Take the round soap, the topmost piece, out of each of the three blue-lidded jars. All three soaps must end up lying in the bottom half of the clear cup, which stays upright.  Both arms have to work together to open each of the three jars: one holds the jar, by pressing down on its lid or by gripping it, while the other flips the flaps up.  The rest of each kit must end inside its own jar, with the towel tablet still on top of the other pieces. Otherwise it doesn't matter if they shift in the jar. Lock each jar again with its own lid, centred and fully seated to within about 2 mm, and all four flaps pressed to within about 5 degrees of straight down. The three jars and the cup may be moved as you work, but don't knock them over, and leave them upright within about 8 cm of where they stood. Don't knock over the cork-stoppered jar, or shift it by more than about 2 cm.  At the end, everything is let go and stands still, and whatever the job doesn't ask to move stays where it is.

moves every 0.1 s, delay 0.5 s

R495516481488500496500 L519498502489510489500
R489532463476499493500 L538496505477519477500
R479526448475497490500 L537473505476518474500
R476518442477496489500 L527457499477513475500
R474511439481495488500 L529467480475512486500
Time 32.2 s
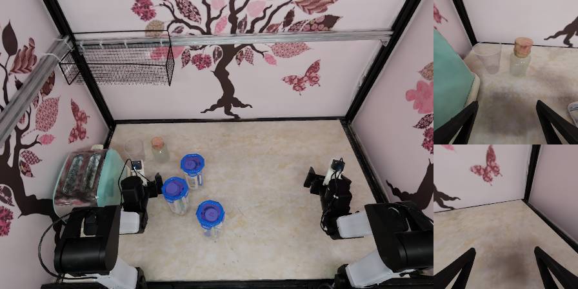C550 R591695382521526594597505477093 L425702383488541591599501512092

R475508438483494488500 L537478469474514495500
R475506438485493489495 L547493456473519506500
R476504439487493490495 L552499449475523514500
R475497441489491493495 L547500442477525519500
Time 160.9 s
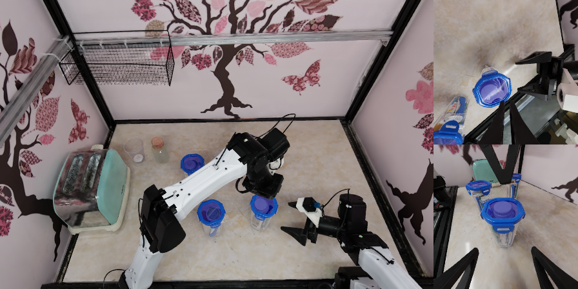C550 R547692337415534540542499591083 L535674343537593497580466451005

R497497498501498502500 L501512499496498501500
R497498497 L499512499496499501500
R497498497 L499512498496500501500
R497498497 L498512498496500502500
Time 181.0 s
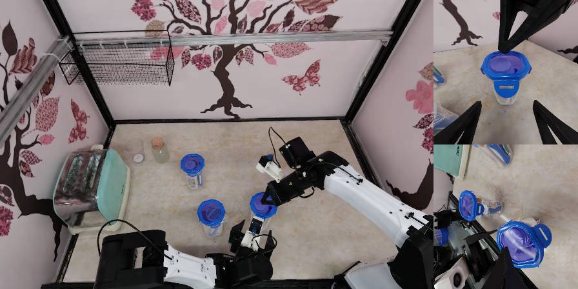C550 R528680342443582499571551548000 L525695329538532587591501459082

R498504503 L504502511
R498507503 L506502515500497501500
R499510502 L510502517500497501500
R500513500 L512504516500497502500
R501515498 L513505515500497502500
R502516497499499500500 L512504515500497502500
R503515497 L511505516500497502500
R505516495 L508506511500498503500
R507516494499500500500 L506507505499499503500
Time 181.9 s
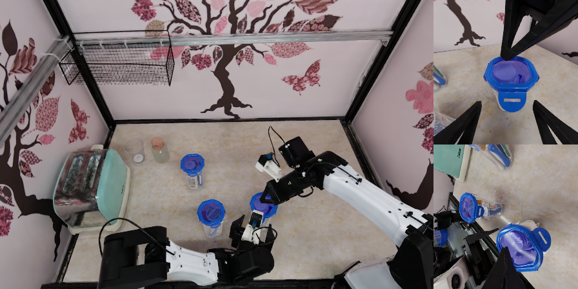C550 R527680344442581501571550549000 L525694334535531588593500463082

R506511494 L505508500499500503500
R507511494 L504507500
R507511493497499498500 L504507500
R507511493497499498500 L504507500
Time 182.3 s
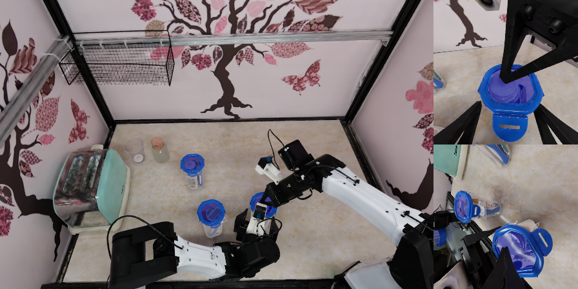C550 R528683343442582500571550549000 L528693339532531590594499467082

R507511493497499498500 L504506500
R507511493497499498500 L503503499
R507511493497500498500
R506511493497500497500
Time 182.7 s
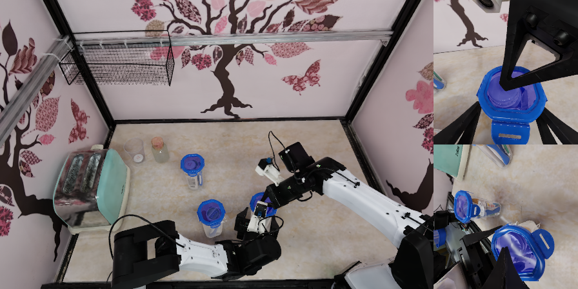C550 R527684343441581501570551550000 L528693340531531590595500468082

R505510494497500496500
R505510494497500496500
R506510495496500496500
R506510495496500496500
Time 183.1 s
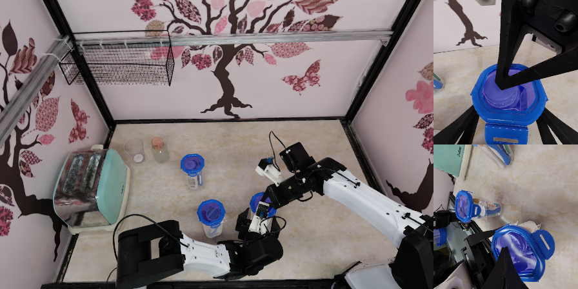C550 R527684343439579501569552551000 L529695340530532590595502467082

R506510495496500496500
R505510494496501496500
R505509494496501496500
R505509495496501496500
R506509495496501496500
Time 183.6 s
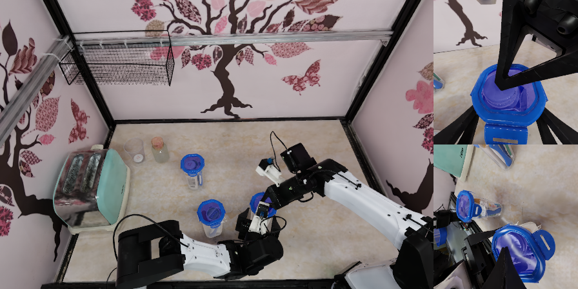C550 R527684343438579502568552552000 L529695340530532590595502467082

R506509495496501496500
R505509495496501496500 L500501501500507500500
R505509494496501496500 L500502501500514500500
R505509495496501496500 L499502500501513500500
R506509495496501496500 L500496501501509499500
R506509495496501496500 L505486499502506496500
R505509495496501496500 L504485499502504496500
R505509495496501496500 L501487500502502497500
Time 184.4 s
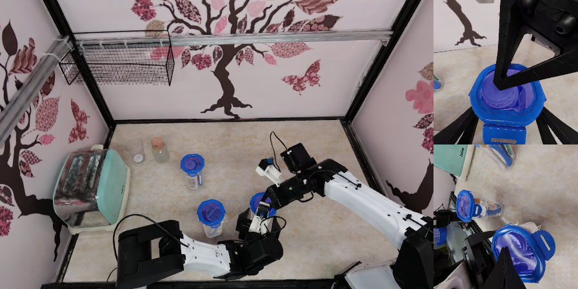C550 R527684343438579502568552552000 L530696340533533589594502465082

R505509495496501496500 L499488500502502497500
R506509495496501496500 L498491501
R506509495496501496500 L498496501
R505509495496501496500
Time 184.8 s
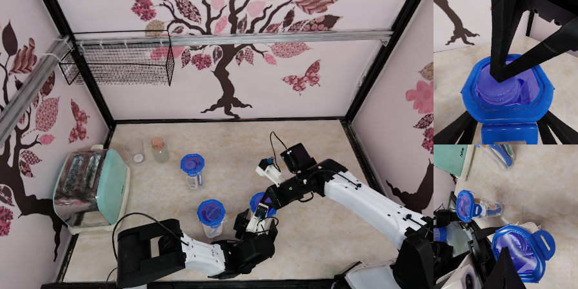C550 R527684343438579502568552552000 L529699340539534586591504458082

R505509495496501496500
R505509495496501496500
R506509495496501496500
R505509495496501496500
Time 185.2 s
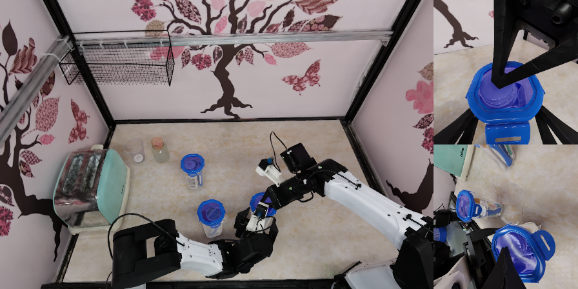C550 R527684343438579502568552552000 L530696340541532585590502456082

R505509495496501496500
R505509495496501496500 L500501500499499500489
R506509495496501496500 L500501500499499500489
R506509495496501496500 L500501500499499500493
R505509495496501496500
R505509495496501496500
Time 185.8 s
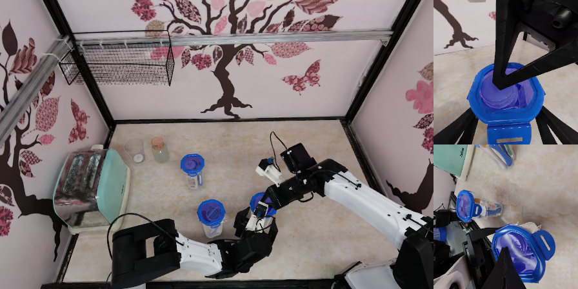C550 R527684343438579502568552552000 L530695340542532585590502456082

R505509495496501496500
R506509495496501496500 L500501500500500501500
R505509495496501496500 L499502500
R505509495496501496500 L498500500500500503500
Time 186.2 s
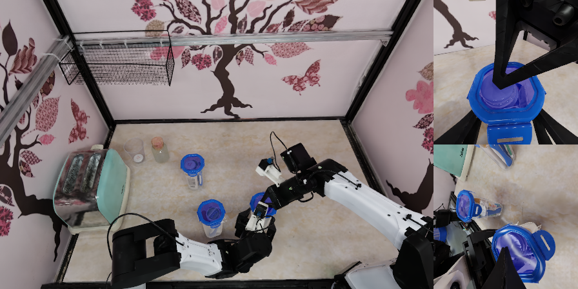C550 R527684343438579502568552552000 L530696340541532585590502456072

R505509495496501496500 L497500500500500504500
R506509495496501496500 L499491500500500502500
R506509495496501496500 L501483501501500499500
R506509495496501496500 L501483501
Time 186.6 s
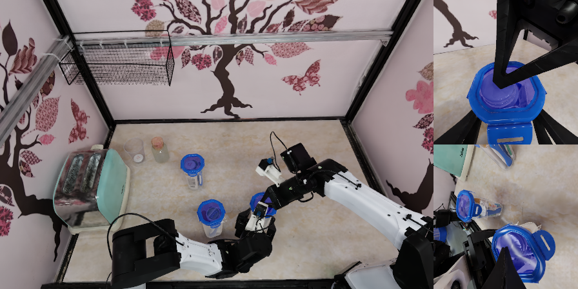C550 R527684343438579502568552552000 L530696340541532585590501456072

R505509495496501496500 L501485501
R505509495496501496500 L501491501
R505509495496501496500 L500494501
R505509495496501496500 L500494501
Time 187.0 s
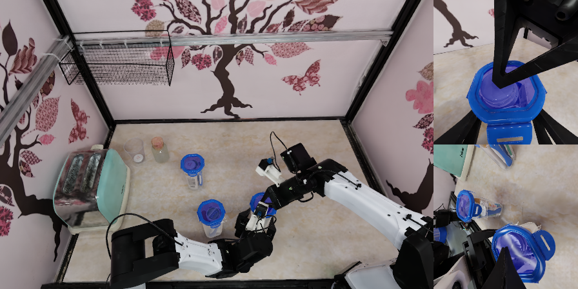C550 R527684343438579501568552552000 L529696340541534585590503456072

R506509495496501496500 L500494501
R506509495496501496500 L500494501
R505509495496501496500 L501494501
R505509495496501496500 L501495501
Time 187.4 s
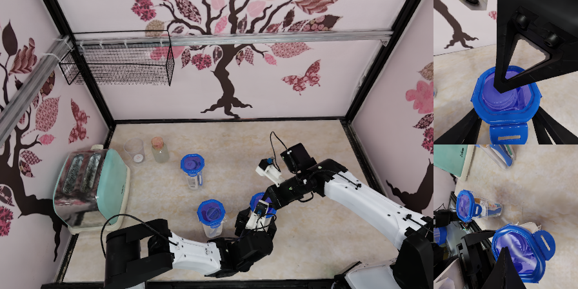C550 R527684343438579501568552552000 L529693340541533585589502455072

R505509495496501496500 L500495501
R506509495496501496500 L500496501
R506509495496501496500 L500498501
R505509495496501496500 L500498501
R505509495496501496500 L500498501
R505509495496501496500 L500498501
R506509495496501496500
R506509495496501496500
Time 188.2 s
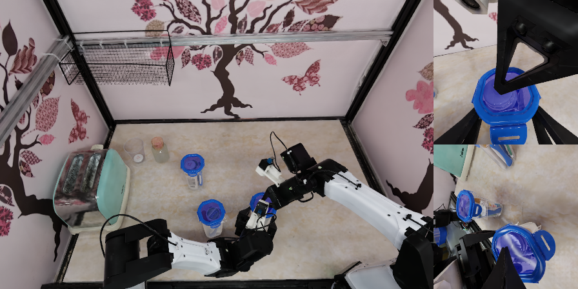C550 R527684343438579501568552552000 L530692340541533585590502455072

R506509495496501496500 L500500501
R505509495496501496500 L500502500
R505509495496501496500
R505509495496501496500
R506509495496501496500 L500502501500499500520
R506509495496501496500 L500502501500499500520
R506509495496501496500 L500503501500499500513
R506509495496501496500 L498505502
R505509495496501496500 L499506500
R505509495496501496500 L499506500
R505509495496501496500 L499506500
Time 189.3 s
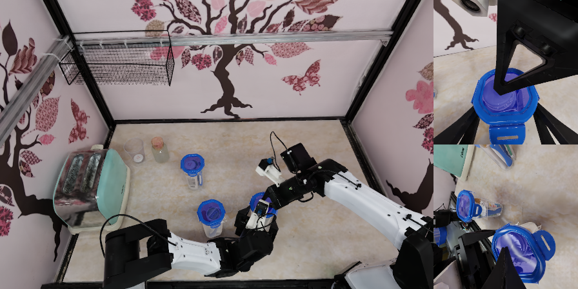C550 R527684343438579501568552552000 L530692340542532585590501455084

R506509495496501496500 L499506500
R506509495496501496500 L499506500
R505509495496501496500 L500505500
R505509495496501496500 L500504499
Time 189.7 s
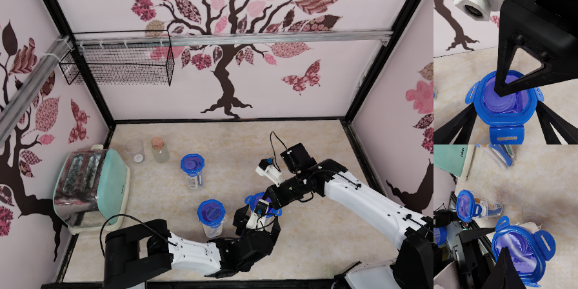C550 R527684343438579501568552552000 L530691340541531586590501456091

R505509495496501496500 L501503498
R506509495496501496500 L501502498
R506509495496501496500 L502502498
R506509495496501496500 L502501498
R505509495496501496500 L502501498
R505509495496501496500 L502500498
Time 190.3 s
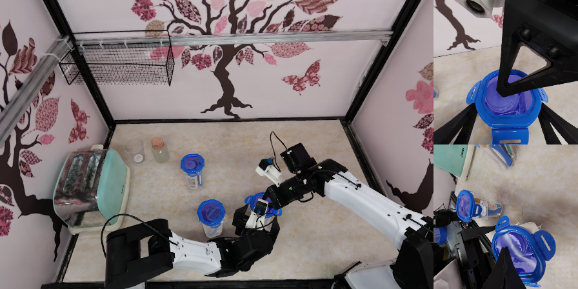C550 R527684343438579501568552552000 L529692341540531586590501457091

R505509495496501496500 L502500498
R506509495496501496500 L502500498
R506509495496501496500 L502500499
R506509495496501496500
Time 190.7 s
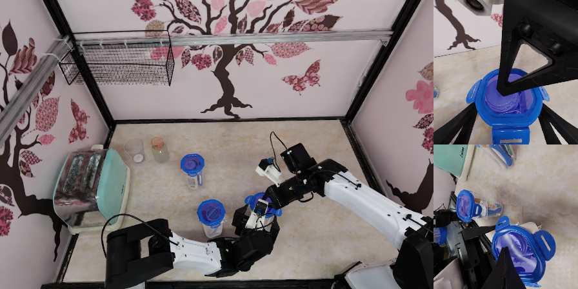C550 R527684343438579501568552552000 L529692341540532586590502457091

R505509495496501496500 L501503499
R505509495496501496500 L501507499500501499500
R505509495496501496500 L498509499500499499500
R506509495496501496500 L495510499500498500500
R507510492494501495500 L487508493500496500500
R509512488492501494500 L480507487500495501500
R508504490492501494500 L469521470496499511500
R506496491493501494500 L461531457493503521500
R510492494493503490500 L462509457487508522500
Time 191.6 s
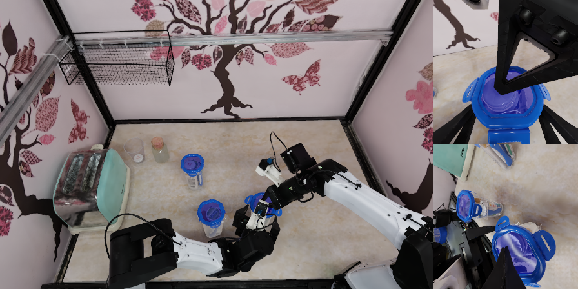C550 R527684343438579501568552552000 L530694341540532586590502457091

R512488500496506488500 L466486464483510520500
R514483506501508485514 L468464482477511517486
R513478510505509483511 L472456493473513516486
R510474513509511481538 L461466513470513519479
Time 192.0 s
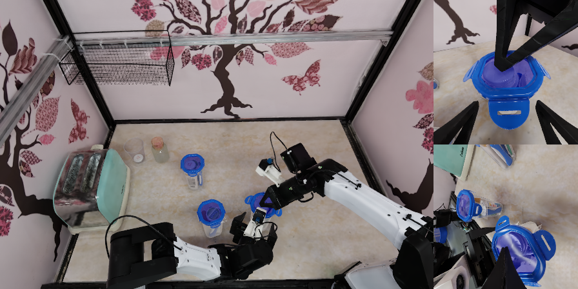C550 R527684342439579500568553551000 L526699334539537584590505456091

R508474516511512480529 L450481524469514524487
R502475515512512480540 L440496536468514526481
R498477515513512481530 L440501539468516526487
R491484513512512483540 L444506543470515522486
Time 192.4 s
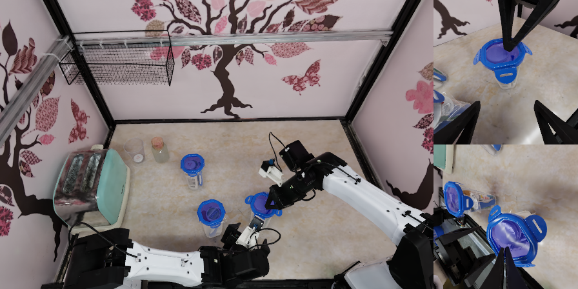C550 R532683340451587497577545545007 L520690325542554573583508445082

R487488512512512486526 L449510544471515519493
R484495511509510490513 L459509545477511513500
R483499509507508494500 L467504548483507508500
R486495510507506499500 L482502526490507504500
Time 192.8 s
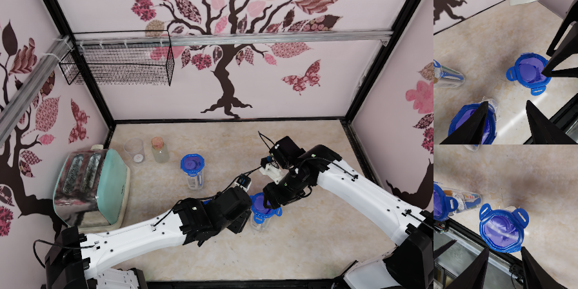C550 R535680341474596504588522543058 L507677341535577554582504442057

R488489511507505503500 L491502505493507502500
R488484512507505506500 L497502489495506501500
R488484511507504507500 L501501489497505500500
R487484511507503507500 L501499492498504500500
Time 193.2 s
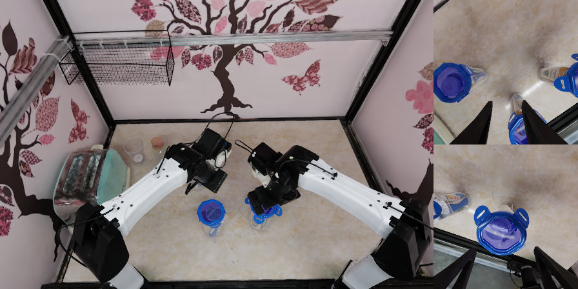C550 R533682341495599509592501540091 L491677364521592533580503440047

R487484511507503507500 L501499494499503500500
R488485510506502506500 L501499495
R491489507504502505500 L500498496
R495494504503501503500 L500498498
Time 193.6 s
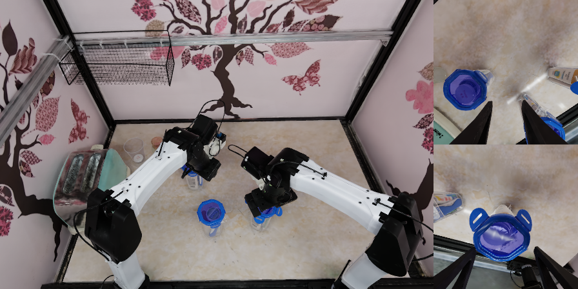C550 R532684341500600509592497538091 L487678370520594527579501439047

R497497501 L499498499
R499498500 L499498499
L499498499
L499498499
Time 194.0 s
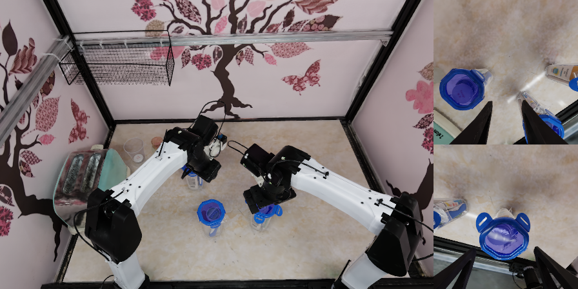C550 R531681343497599513593498536091 L487678369520595525577500437047

hold
hold
L499502500
L499502500
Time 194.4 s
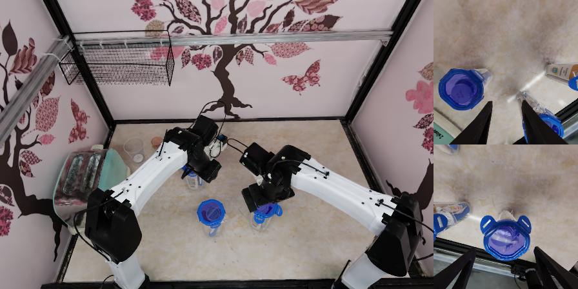C550 R529681344496599514594499535091 L488678368520595525577500436047

hold
hold
hold
R500505501500499501500
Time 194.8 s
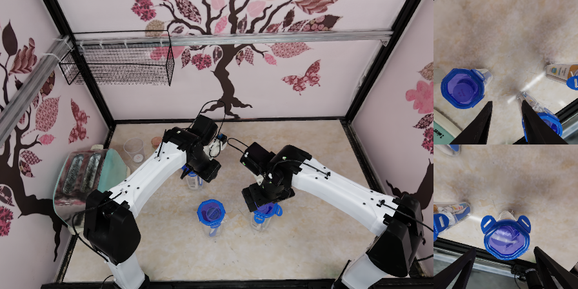C550 R529680344495599515594499535091 L487677368521594526577500436047

R499508503501498501500
R501511501500498501500
R503513499499498500500
R503509499
R501505499
hold
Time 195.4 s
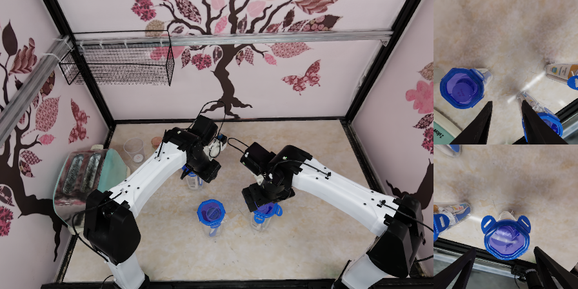C550 R529680344495599515594500535091 L487678368521594525577500436047

hold
R500502500
R501502500
R501502499
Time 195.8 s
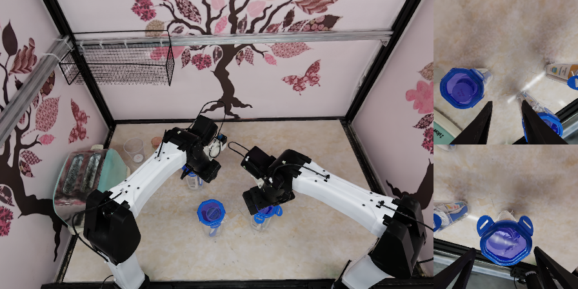C550 R530683343495599515593499536091 L487678368521594525577500436047

R501502499
hold
hold
hold
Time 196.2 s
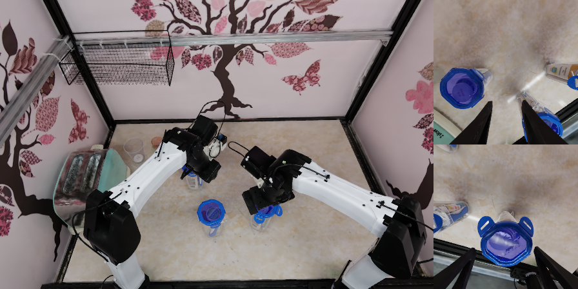C550 R530683343495599515593499536091 L487678368521594525577500436047

hold
R499502501
R498504502
R499506503
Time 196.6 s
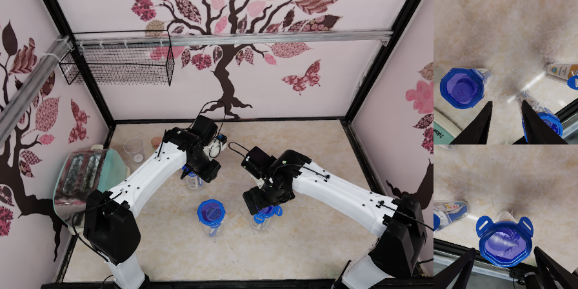C550 R530684343495599515593499537091 L487678368521594525577500436047

R499508502
R501509501
R502511500
R502508500
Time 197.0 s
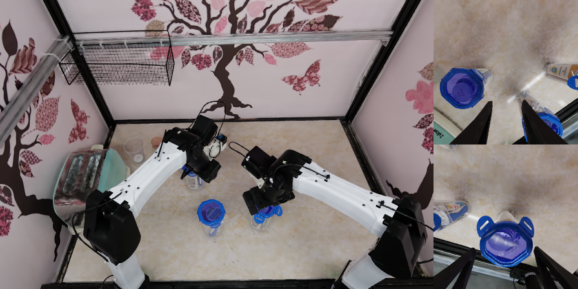C550 R530684343494599515593500537091 L487678368521594525577500436047

R500503501
R498500502
R499500502
hold
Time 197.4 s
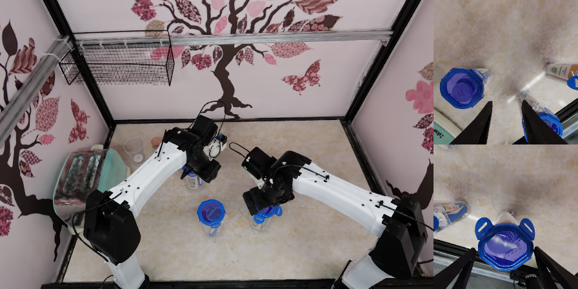C550 R530686343494599515593500537091 L487678368521594525577500436047

R499500501500500500487
R500500500500500500487
R499500500500500500492
R500500500500500499493
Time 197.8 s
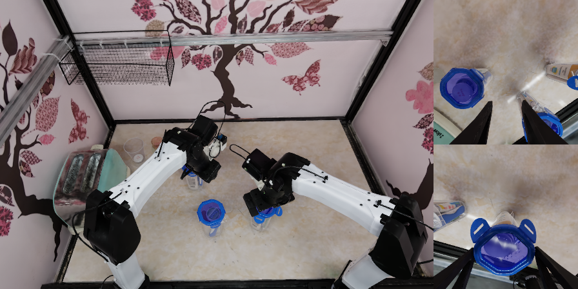C550 R530687343494599514593500537091 L487678368521594525577500436047

R500500500500500500493
R500500500500500500493
hold
hold
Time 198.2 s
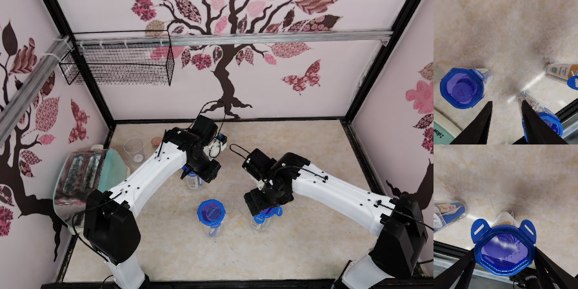C550 R530687344494599515593500537086 L487678368521594525577500436047

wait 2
R502498498499500499490
R504496496498500498490
R507491493497500497504 L501501496498504500500
R509486492496500496500 L502502492497508501500
R503476495497497498490 L510501485496517501500
R498469496498494501490 L519500479495525500500
R511471506498495503504 L529498474494533499500
R527477514497498503500 L536496472494539498500
R548485524497505503490 L540496471495542498500
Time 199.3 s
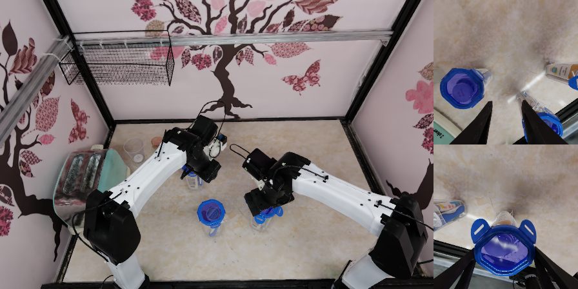C550 R531686343495599514593500537086 L487678368521594525576501435047

R557485530499508503490 L541497469495544499500
R559489533502513503504 L544498467496546500500
R558493535503516501500 L545499466497546500500
R550500533503518499490 L547501466498545500500
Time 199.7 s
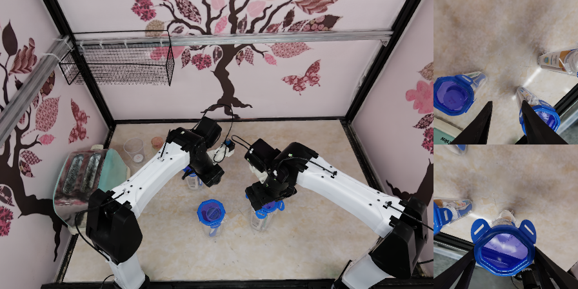C550 R532677345492599513592502540086 L492678363524595518560499420047

R543505533503519498490 L548503467499544500500
R531509529501516497504 L548506472499537500500
R523513527500514497500 L546509475499530500500
R514509519500510497490 L529508482498519500500
